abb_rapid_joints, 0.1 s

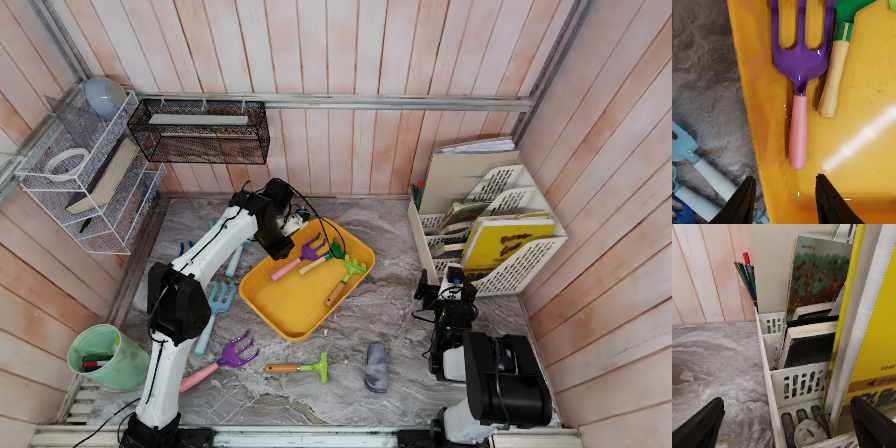R joints -4 91 12 71 4 0, 368 -344 126, 98 -14 -15, -15 -99 1, 89. L joints -25 133 127 -72 -1 23, 454 89 117, 20 -8 -98, -74 -66 -10, 42. Camera -82 -72 933, 61 1 -79, 1 -100 0
T_ROB_R: MoveAbsJ [-4.5,90.9,12.1,71.3,4.2,-0.3], vmax, fine, tool0;
T_ROB_R: g_MoveTo 88.8;
T_ROB_L: MoveAbsJ [-25.3,132.8,127.0,-71.9,-1.0,23.1], vmax, fine, tool0;
T_ROB_L: g_MoveTo 42.5;

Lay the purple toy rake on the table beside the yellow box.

T_ROB_L: MoveAbsJ [-25.8,134.9,130.5,-77.7,-0.2,26.1], vmax, fine, tool0;
T_ROB_L: g_MoveTo 43.0;
